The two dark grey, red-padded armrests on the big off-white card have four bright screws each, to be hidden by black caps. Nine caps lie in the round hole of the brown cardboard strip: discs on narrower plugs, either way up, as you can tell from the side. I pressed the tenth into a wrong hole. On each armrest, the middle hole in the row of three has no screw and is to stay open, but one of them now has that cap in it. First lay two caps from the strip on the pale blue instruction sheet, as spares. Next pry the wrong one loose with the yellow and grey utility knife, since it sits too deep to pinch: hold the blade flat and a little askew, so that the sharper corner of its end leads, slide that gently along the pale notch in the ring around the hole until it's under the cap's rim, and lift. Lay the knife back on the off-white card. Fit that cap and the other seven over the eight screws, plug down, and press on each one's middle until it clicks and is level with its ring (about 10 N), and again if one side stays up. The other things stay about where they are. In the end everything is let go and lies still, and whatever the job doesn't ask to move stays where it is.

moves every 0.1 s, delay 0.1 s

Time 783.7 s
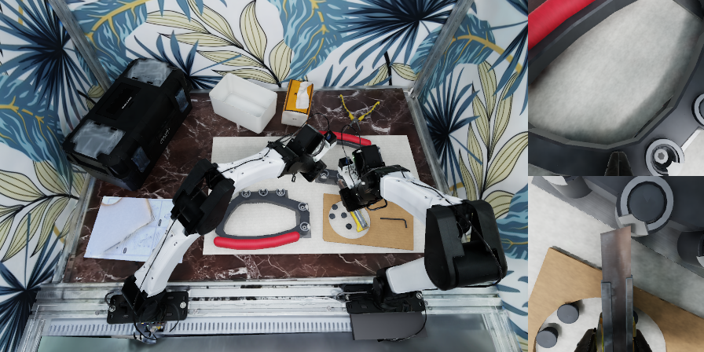C561 R562715347491597522593500536027 L541712378550578538561499421000

R499501500 L494510495497500504500
R499501502 L494510495497500504500
R500501503 L494510495497500504500
R500501504 L495509496497500503500
R501501503 L495509496498500503500
R501501504 L496508496498500503500
R501501504 L496508496498500503500
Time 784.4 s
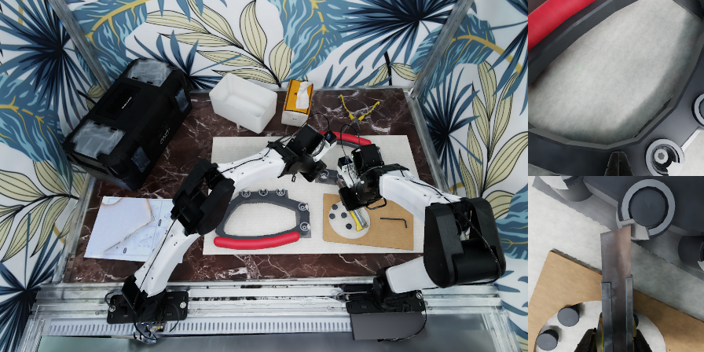C561 R562715348492597522593500536027 L541712378550578538561499421000

R501501504 L496508496498500503500
R501500504 L496508496498500503500
R501500504 L496508496498500503500
R501500504 L496508496498500503500
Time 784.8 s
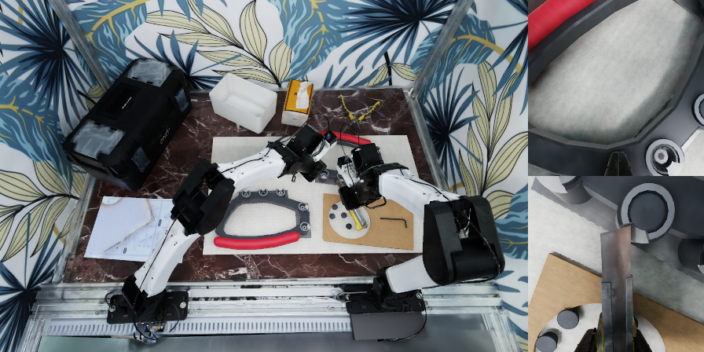C561 R562715349492597521593500536027 L541712378550578538561499421000

R502501503 L496508496498500503500
R502501502 L496508496498500503500
R502501502 L496508496498500503500
R501500502 L496508496498500503500
R501500502 L496508496498500503500
L496508496498500503500
L496508496497500503500
L496508496497500503500
L496508496497500502500
L496508496498500502500
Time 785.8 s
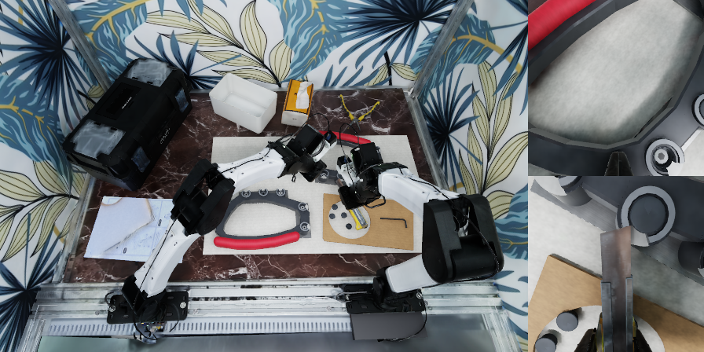C561 R562715349492597521593500536027 L541712378550578538561500421000

L496508496498500502500
L496507496498500502500
R500500501 L496507496498500502500
L496507496498500502500
R500501500 L496507497498500502500
L496507496498500502500
R501502499 L496507496498501502500
R501502499 L496507497498500502500
R501502499 L496507496498500502500
R501502499 L496507497498500502500
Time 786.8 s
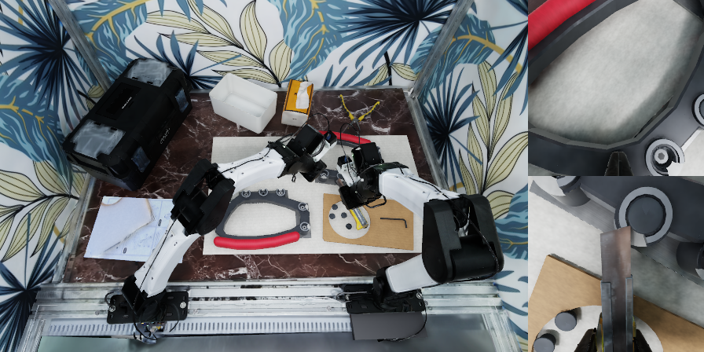C561 R562715349491597521593500536027 L541712378550578538561500421000

R501502500 L496507496498500502500
R502502500 L496507497498500502500
R502502501 L496507496498500502500
R502502501 L496507496498501502500
R502502500 L496507497498500502500
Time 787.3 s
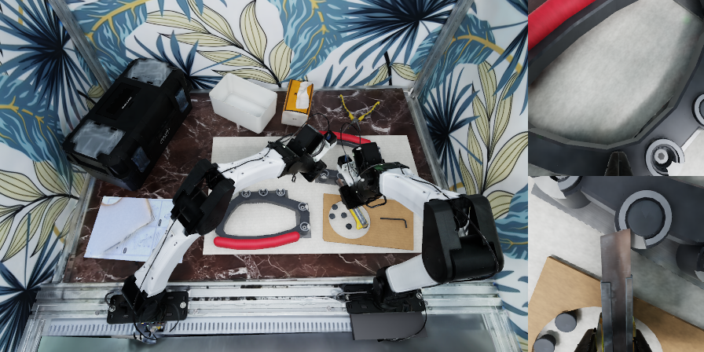C561 R562715349491597522593501537027 L541712378550578538561500421000

R502502500 L496507497498500502500
R502501500 L496507497498500502500
R502502499 L496507496498500502500
R502501499 L496507497498500502500
R502501499 L496507497498500502500
R502501499 L496507497498500502500
R501501499 L496507496498501502500
R501501499 L496507496498500502500
R501501499 L496507496498500502500
R501501499 L496507496498500502500
L496507497498500502500
L496507496498500502500
R501501498 L496507497498500502500
R501500497 L496507497498500502500
R501501497 L496507496498501502500
R501501496 L496507497498500502500
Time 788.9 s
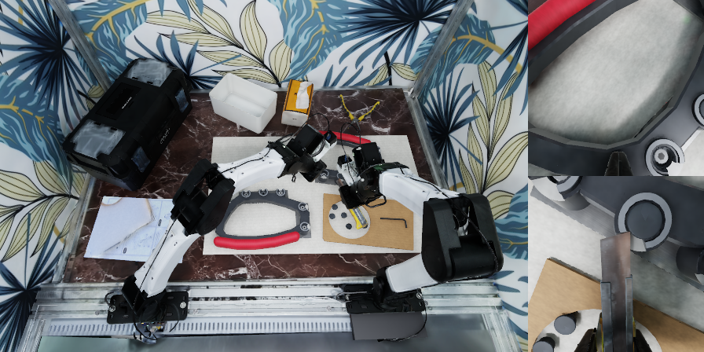C561 R562715350491597522593501537027 L541712378550578538561500421000

R500501496 L496507496498500502500
R499501496 L496507496498501502500
R498501496 L496507496498501502500
R498501496 L496507496498500502500
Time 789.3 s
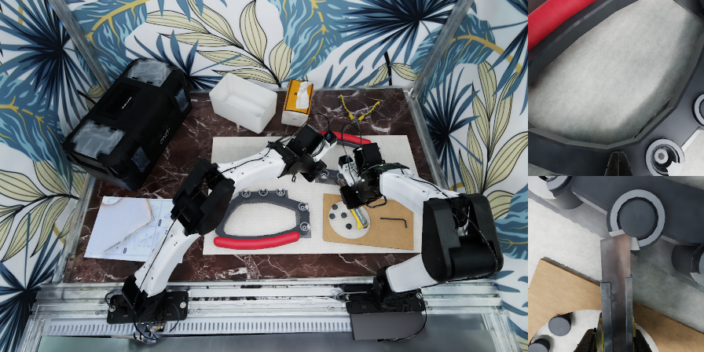C561 R563716350491597522593500536027 L541712378550578538561500421000

R498500496 L496507497498500502500
R498500496 L496507497498500502500
R498500496 L496507496498500502500
R498500496 L496507497498500502500
R498500496 L496507497498501502500
R499500496 L496507497498500502500
R500500496 L496507496498500502500
R500500497 L496507496498501502500
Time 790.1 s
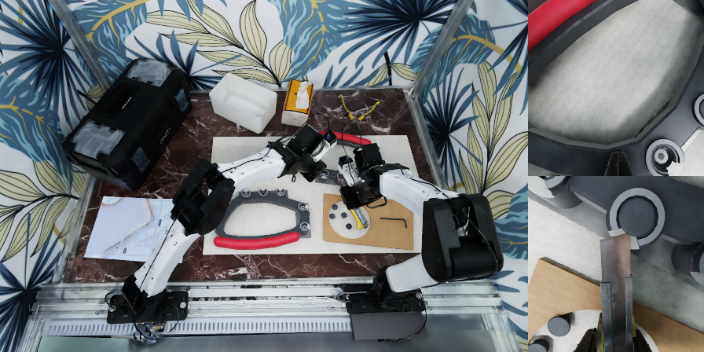C561 R563716350491597523593500536027 L541712378550578538561499421000

R500500498 L496507497498500502500
L496507497498500502500
L496507496498501502500
R499499500 L496507496498501502500
R498499500 L496507497498500502500
R498499501 L496507496498500502500
R498499502 L496507496498500502500
R498499502 L496507496498500502500
R497499503 L496507496498501502500
R497499503 L496507496498501502500
R497499503 L496507497498500502500
R497499503 L496507497498500502500
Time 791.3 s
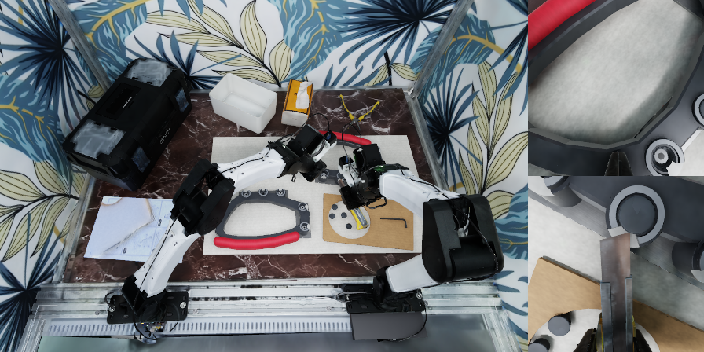C561 R563716349491597523594500535027 L541712378550578538561499421000

R497499503 L496507497498500502500
R498499503 L496507496498501502500
R499499503 L496507497498501502500
R499499504 L496507496498501502500
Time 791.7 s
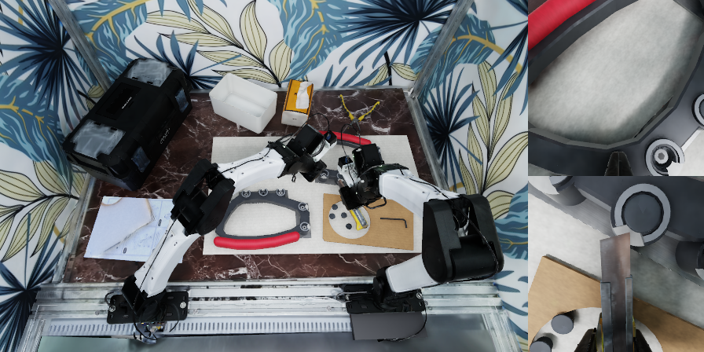C561 R563716349491597522593500536027 L541712378550578538561499421000

R500500503 L496507497498500502500
R500500502 L496507497498500503500
L496507497498500502500
L496507497498501502500
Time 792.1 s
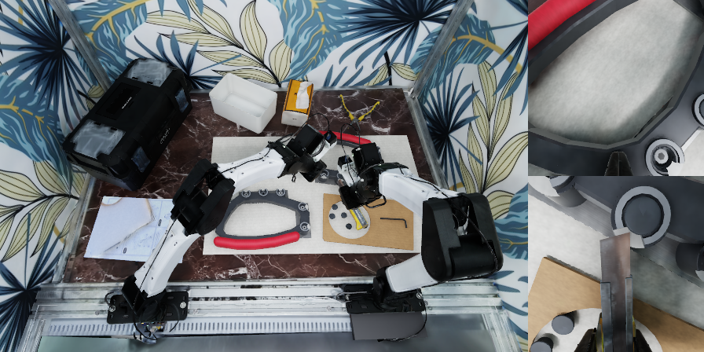C561 R563716349491597521593500536027 L541712378550578538561499421000

L496507497498500502500
L496507497498500502500
R500500502 L496507497498500502500
R500500503 L496507497498501502500
R499499503 L496507497498501502500
R499499504 L496507497498500502500
R499499503 L496507497498500503500
R500499502 L496507497498500502500
L496507497498500502500
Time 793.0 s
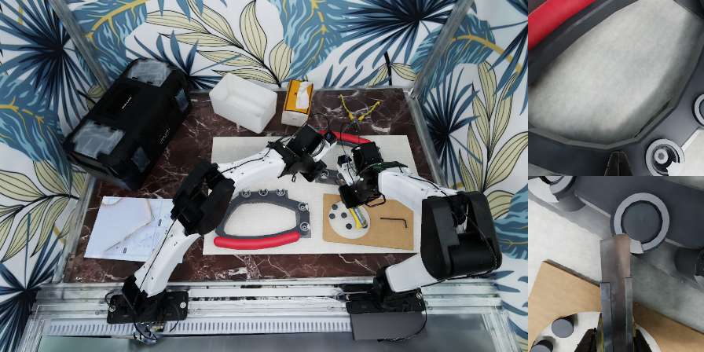C561 R562716350491597521593500536027 L541712378550578538561499421000

L496507497498501502500
L496507497498500502500
L496507497498500502500
L496507497498500502500
L496507497498500502500
L496507497498500502500
L496507497498500502500
L496507497498500502500
L496507497498501502500
L496507497498501502500
R499499501 L496507497498500502500
R499498501 L496507497498500502500
R499498501 L496507497498500502500
R499497501 L496507497498500502500
R499497502 L496507497498500502500
R499496502 L496507497498500502500
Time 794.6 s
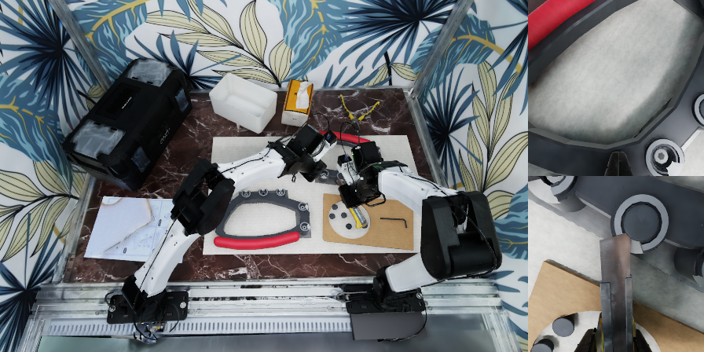C561 R562715350492597521593500536027 L541712378550578538561499421000

R499496502 L496507497498500502500
R499496502 L496507497498500502500
R498496502 L496507497498500502500
R498496503 L496507497498501502500
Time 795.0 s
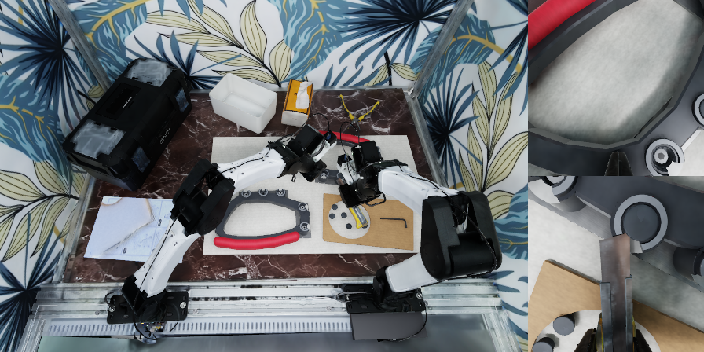C561 R562715350492598521593500536027 L541712378550578538561499421000

R499496503 L496507497498501502500
R498496503 L496507497498500502500
R498497503 L496507497498500502500
R498497503 L496507497498500502500
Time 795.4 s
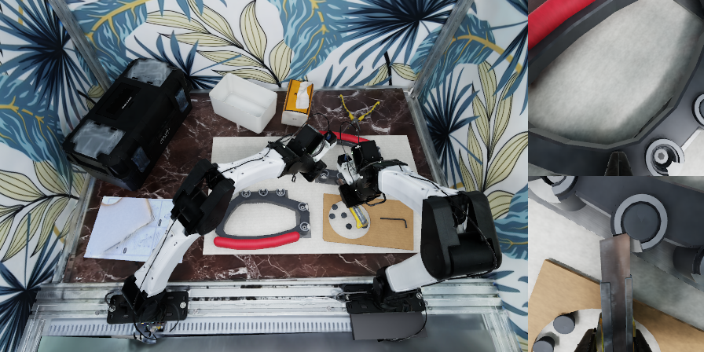C561 R562715350492598520593500536027 L541712378550578538561499421000

R499497503 L496507497498500502500
R499497503 L496507497498500502500
R499497503 L496507497498500502500
R499497503 L496507497498500502500
R499498503 L496507497498500502500
R499498503 L496507497498501502500
R499498503 L496507496498501502500
R499498503 L496507497498500502500
R499498503 L496507497498500502500
R499498502 L496507497498500502500
R499497502 L496507497498500502500
R499497501 L496507497498500502500
R498496501 L496507497498500502500
R498496501 L496507497498500502500
R498497500 L496507497498500502500
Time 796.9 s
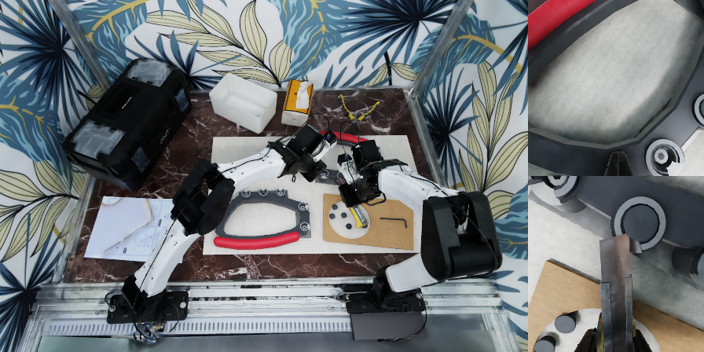C561 R562714351492597522593500536027 L541712378550578538561499421000

R500502496 L496507497498500502500
R502509487494500499490 L496507497498500502500
R503513483492500499490 L496507497498500502500
R503513483492500499490 L496507497498501502500
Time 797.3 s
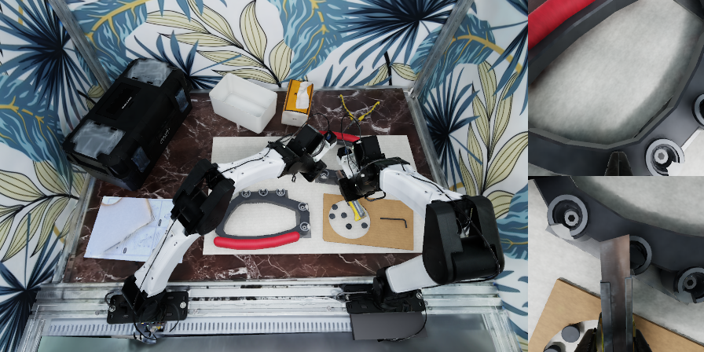C561 R561711355490595528593499536027 L541712378550578538561499421000

R503512483492500499490 L496507497498501502500
R503512484492500498490 L496507497498501502500
R503511485493500499490 L496507497498500502500
R503510489495500499490 L496507497498500502500
R502508493497500499490 L496507497498500502500
